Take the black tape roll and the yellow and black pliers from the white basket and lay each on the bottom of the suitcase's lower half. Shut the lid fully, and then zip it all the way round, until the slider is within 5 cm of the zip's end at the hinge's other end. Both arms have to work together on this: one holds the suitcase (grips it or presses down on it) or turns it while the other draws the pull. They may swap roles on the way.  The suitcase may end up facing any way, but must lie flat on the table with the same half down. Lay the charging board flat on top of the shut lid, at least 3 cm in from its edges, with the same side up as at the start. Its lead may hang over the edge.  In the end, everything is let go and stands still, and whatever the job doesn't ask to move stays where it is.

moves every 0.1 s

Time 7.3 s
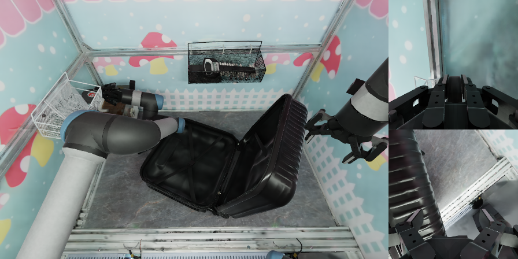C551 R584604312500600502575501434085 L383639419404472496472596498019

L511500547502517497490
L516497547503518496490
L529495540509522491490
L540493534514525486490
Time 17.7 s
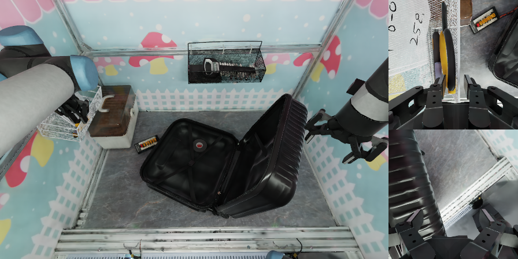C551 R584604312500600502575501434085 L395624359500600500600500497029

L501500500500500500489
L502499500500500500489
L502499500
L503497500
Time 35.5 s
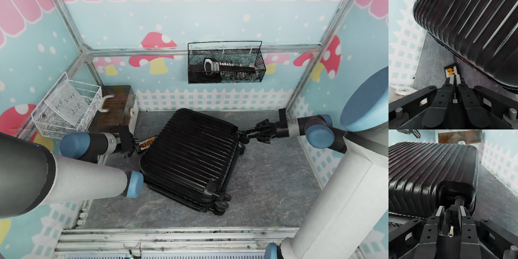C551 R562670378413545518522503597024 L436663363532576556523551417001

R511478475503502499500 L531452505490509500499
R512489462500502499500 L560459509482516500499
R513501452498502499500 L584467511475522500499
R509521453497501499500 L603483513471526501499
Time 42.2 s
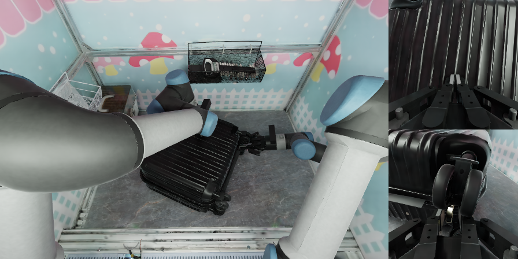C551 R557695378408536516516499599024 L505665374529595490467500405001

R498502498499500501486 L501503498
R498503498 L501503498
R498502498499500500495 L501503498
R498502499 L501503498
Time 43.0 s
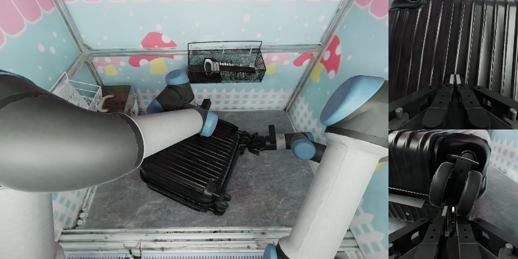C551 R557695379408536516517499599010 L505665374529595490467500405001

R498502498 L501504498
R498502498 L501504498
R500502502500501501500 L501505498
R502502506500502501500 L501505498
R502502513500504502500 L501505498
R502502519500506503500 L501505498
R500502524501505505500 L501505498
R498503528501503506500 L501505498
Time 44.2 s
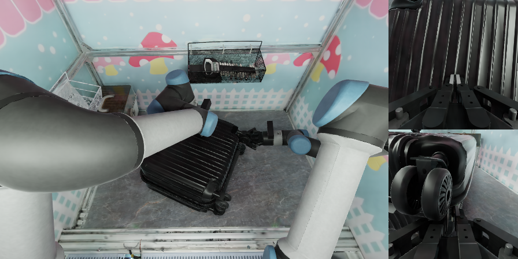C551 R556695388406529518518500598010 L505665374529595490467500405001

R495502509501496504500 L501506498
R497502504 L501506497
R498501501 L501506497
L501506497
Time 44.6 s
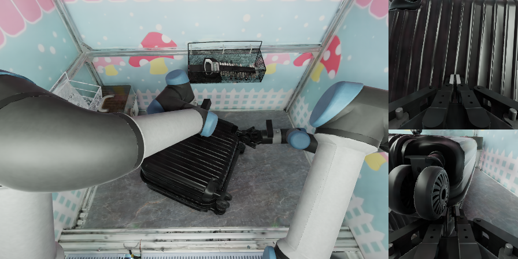C551 R555695390405527515516499599010 L505665374529595490467501405001

L501506497
L501506497
L501505497
L501505497
L500505497
L500505497
R500503502499500499513 L500505497
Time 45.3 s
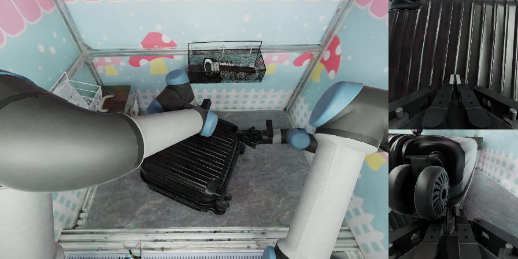C551 R555695390405527515516499599010 L505665374529595490467501405001

R502505503499500499513 L500504497
R506505507498500494513 L500504497
R510504510498500490513 L500504497
R516495518498497478500 L500505497
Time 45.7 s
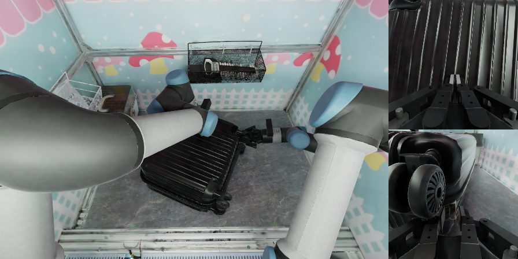C551 R556696391406531515515500599022 L505665374529595490467501405001

R521486526499494468500 L500505497
R521455525504481458500 L501505497
R519426522508468452500 L501505497
R500500500500500500500 L500500500500500500499
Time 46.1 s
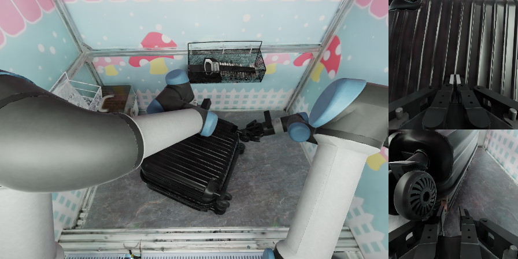C551 R560694395413549509509498600022 L505665374529595491467501405001

R500500500500500500500
R499505499500504504500
R500511499499503503500
R501510499
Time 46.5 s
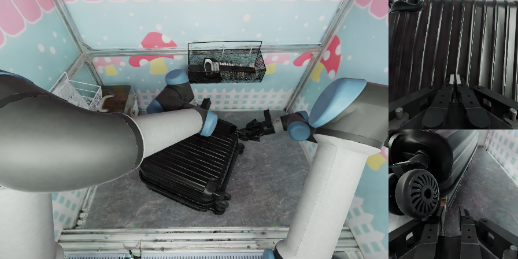C551 R560694395413549509508497600022 L505665374529595491468501405001

R501508499
R501506499
R501504499
R501504499
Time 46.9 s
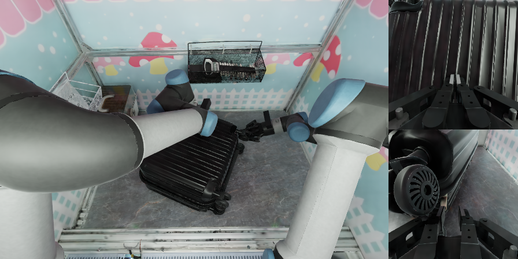C551 R559695395413549508509498600022 L505665374529595491467501405001

R501503500
R501503500
R501502500
hold
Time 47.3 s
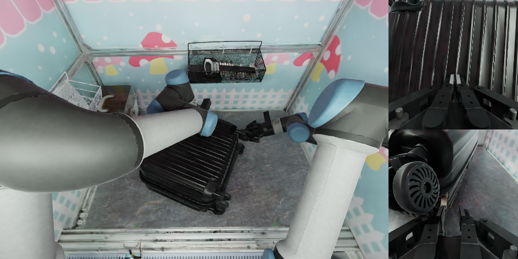C551 R560696395413549508509498600022 L505665374529595491467501405001

hold
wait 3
R501495508500494496500
R503490517500489492500
R503477523501482485500
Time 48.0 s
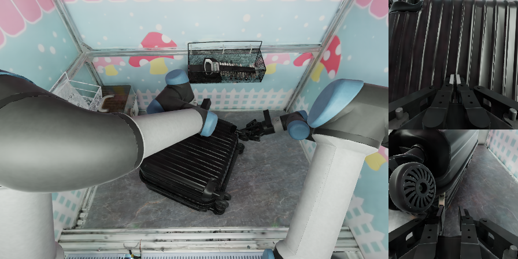C551 R560695397414551506505498600022 L505665374529595491467501405001

R503464526501476479500
R504441518502476471500
R505419511503477464500
R505404494505484460500
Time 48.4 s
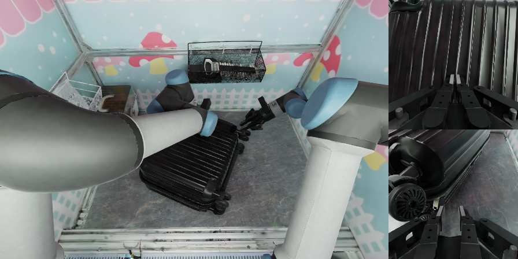C551 R562684401428568491486498599022 L505665374529595491467501405001

R506396479507492458500
R498411451511497459500
R489429428514499460500
R479459407517493463500
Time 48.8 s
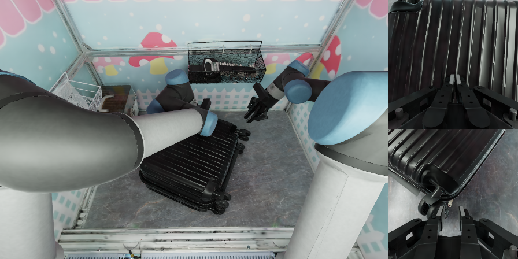C551 R561663392456589493480497598022 L505665374529595491467501405001

R470485394517485465500
R468500390515480468500
R468508390513478470500
R470509392511480473500
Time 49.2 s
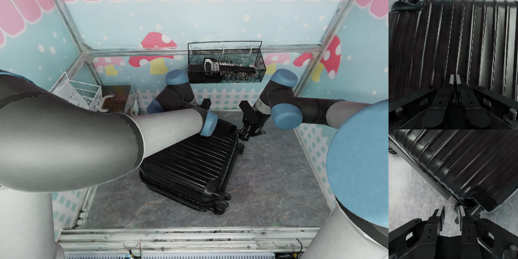C551 R554661367482598501465493593022 L505665374529595491467501405001

R472508394510483475500
R473504395509491479500
R473502395508498481500
R470498397506512487500
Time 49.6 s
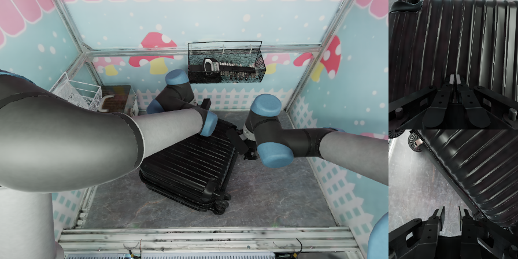C551 R548663345499600506455494589022 L505665374529595491467501405001

R467495399506524492500
R462491407503539499500
R458489414501551505500
R458489429499556509500
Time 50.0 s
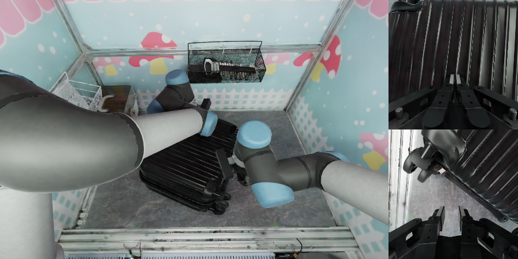C551 R538661320505599509482492598022 L505665374529595491467501405001

R459491442496557511500
R465496456495551510500
R470501466494544509500
R476508474495535507500
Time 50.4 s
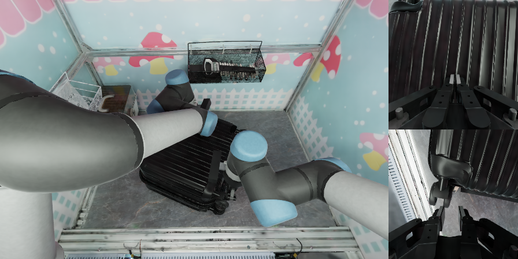C551 R529660308500600504526496596022 L505665374529595491467501405001

R481514480495527505500
R487519485496518504500
R492523490497511502500
R497517494499505501500
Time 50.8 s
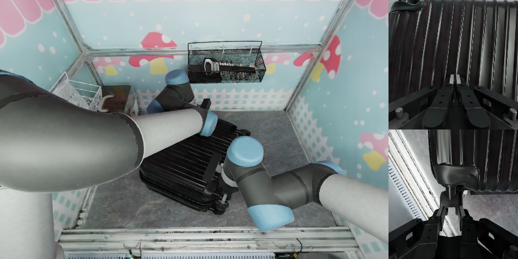C551 R525663305497600502542500591022 L505665374529595491467501405001

R500510498500500500500
R501505499
R501502499
hold
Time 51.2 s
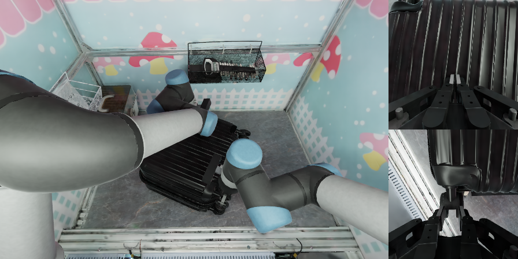C551 R525666305496600502543500590022 L505665374529595491467501405001

R501501498
R501501498
hold
hold
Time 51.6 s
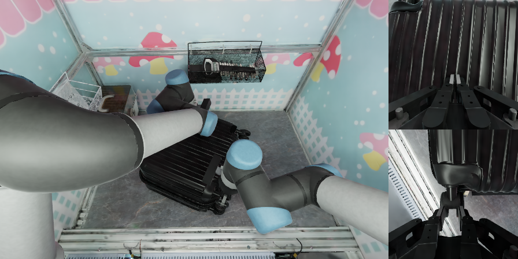C551 R525666304497600502542500591022 L505665374529595491467501405001

hold
hold
hold
R499501501500500500540
R499503501500500500540
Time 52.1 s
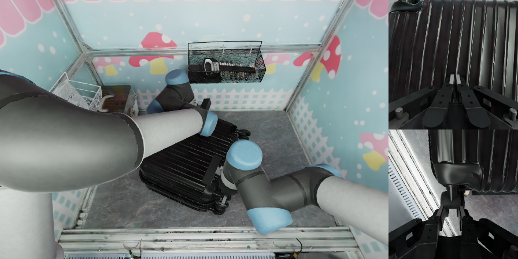C551 R525666304497600502542500591022 L505665374529595491467501405001

R500515501500500500540
R500526501500500500540
R501539500500500500537
R501549499500500500522
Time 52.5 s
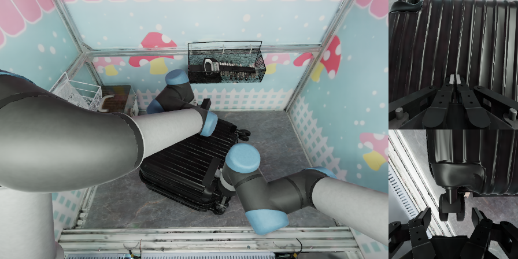C551 R525670305497600502542500591062 L505665374529595491467501405001

R501545499500500500508
R501539499500500500508
R501524500
R501511500
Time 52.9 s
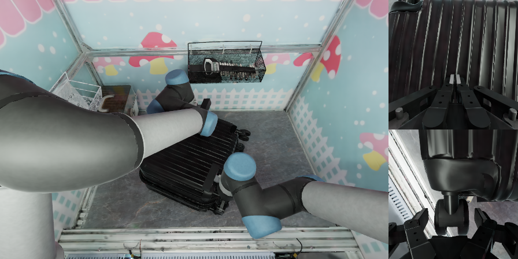C551 R525680304497600502542499591070 L505665374529595491467501405001

R501504500
hold
hold
hold
R501500500499500500460
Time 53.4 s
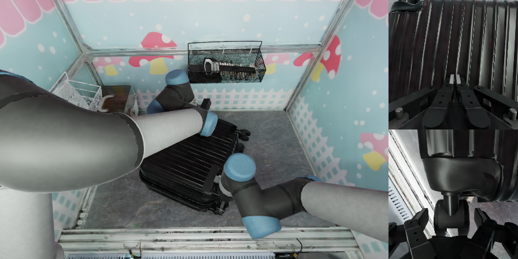C551 R525681304497600502542499591070 L505665374529595491467501405001

R501500501499500500460
R500500501499500500460
hold
R499500501500500500460
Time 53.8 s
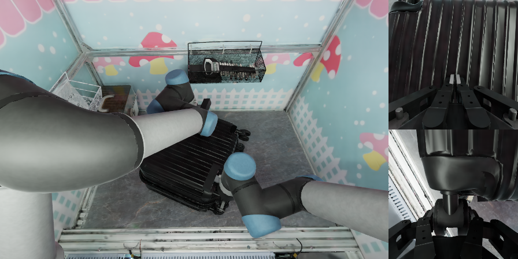C551 R526681304497600501542500591043 L505665374529595491467501405001

R499500501500500500460
R499500500501500500460
R499500500501500500460
R500499501501499500460 L500494500500500500523
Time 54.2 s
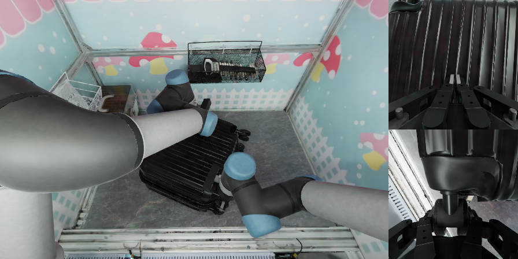C551 R526681304497600501542500591042 L505665374529595491467501405001

R502498502 L500488500500500500523
R508497504500495500490 L500485501500500500523
R515497506500492500490 L500481502500500500523
R527497509500487500490 L499477504500501500512
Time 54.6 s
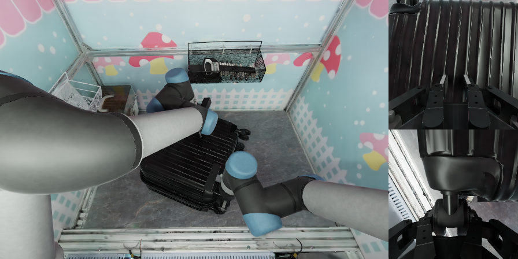C551 R528681305497600501539500592042 L505663374529595490467500405024

R536498512501482501490 L498473506500502499500
R549499516501477501490 L493469510499504498500
R558499518501473501490 L488466514498506497500
R568499523501471501490 L481467521497509496500
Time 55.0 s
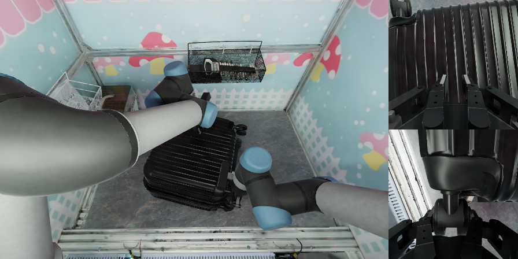C551 R539680309497600500523500597042 L504657376530595488464499407024

R576499527501469500490 L474469526496511494500
R578499534501468500490 L467478532495513491500
R579499540501467500490 L462487535494514489500
R571499550500467500490 L458498538493513485500
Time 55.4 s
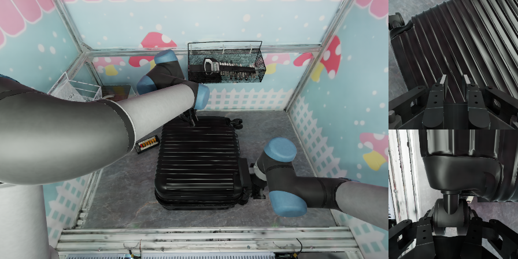C551 R557680317496600500497500600042 L497652382534592480455497411024

R563499557500466500490 L456506539493512482500
R550500565500466500490 L455511539493510479500
R540500571500467500490 L455513539493507476500
R529500575500467500490 L456512539493504474500
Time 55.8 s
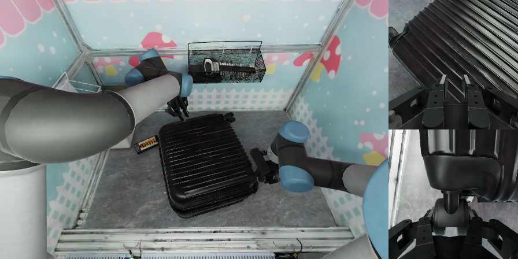C551 R570680331496600498470500595042 L487655391546584471447500415024

R521501578500467500490 L457511540494501473500
R512501580501467500490 L459510541495498474500
R506501581501467500490 L461511542495496475500
R500500582501467500490 L463514542496496479500
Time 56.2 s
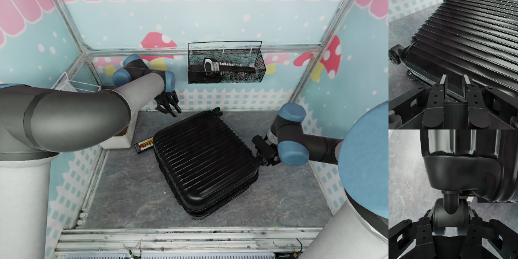C551 R574680350496600498445500584042 L478658401563570467448507415024

R495500582500466500490 L465517542496496483500
R492500582500466500490 L468523539497498489500
R489500581500466500490 L471529537497500494500
R487500580500467500490 L475534532497503499500
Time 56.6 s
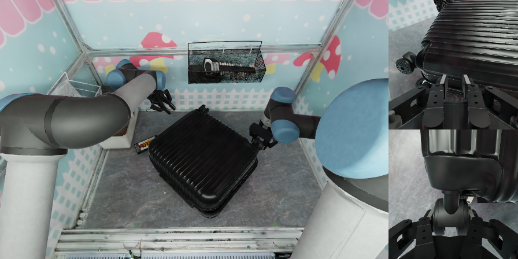C551 R573680370497600497424500565042 L471663410571562466450510414024

R486500578500467499490 L479538528497505503500
R485500573501469499490 L483539523498507506500
R485500569501470499490 L487539520498508508500
R486500561501474500490 L491538516498507508500
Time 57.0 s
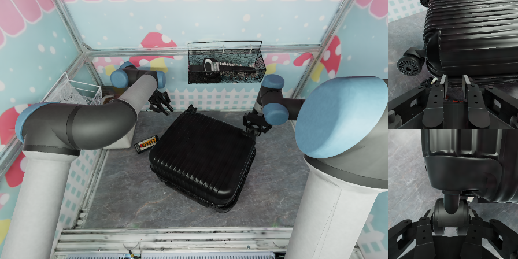C551 R570680388498600496410500544042 L467673416567563461445506416024

R487500554500477500490 L495536514499507508500
R488500544500481500490 L499533511499506507500
R489500537500484500490 L502530510499505506500
R491500528500488500490 L505527509499504504500
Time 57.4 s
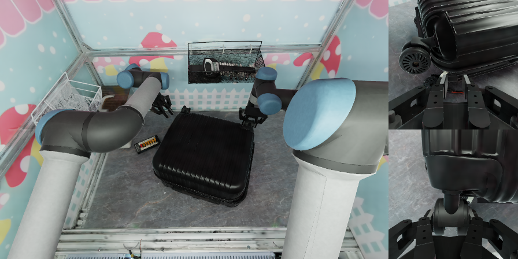C551 R568681399498600496404500528042 L466681419561567457441501419024

R493501521501491499490 L506524508500503503500
R495502513501495499490 L507520507500502502500
R497503507501499499490 L507517506
R498502503501503500490 L507514505
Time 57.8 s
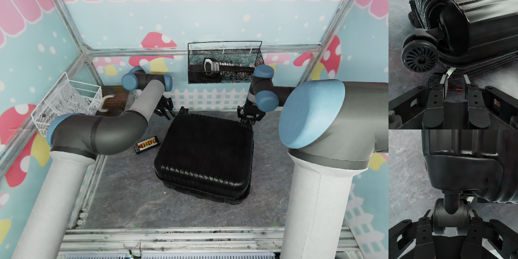C551 R567681402499600496403500524042 L468687420559568455440500420024

R499500500500507500490 L506511504
R499500500500507500490 L505508503
R499500500500506500490 L504505503
R499500500500504500490 L502502502
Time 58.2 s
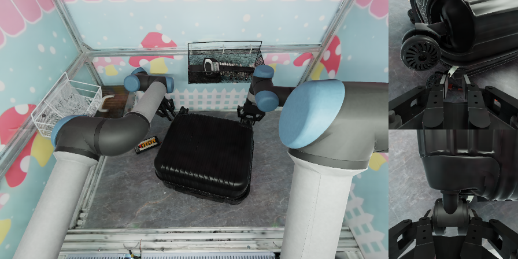C551 R567681403499600496404500528042 L469689421558568455439500421024

R499500500501501500490
hold
L500498501
L500498501
